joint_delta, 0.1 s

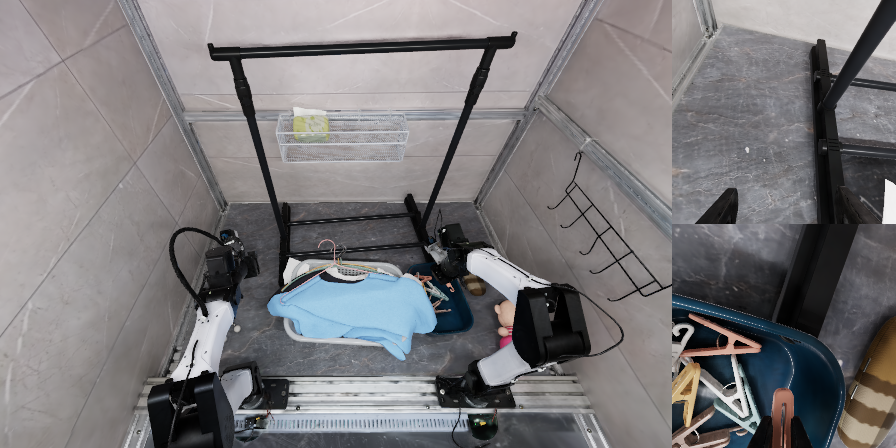R joints 8 90 57 -40 10 -20, 332 -289 86, 30 -13 -94, 39 -88 25, 12. L joints 12 61 35 -7 7 -4, 341 352 181, 84 4 -54, 14 -98 14, 56. Camera -129 70 890, 65 0 -76, 0 -100 -1

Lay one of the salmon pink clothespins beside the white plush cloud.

R492467530443459513488 L500500500500500500499
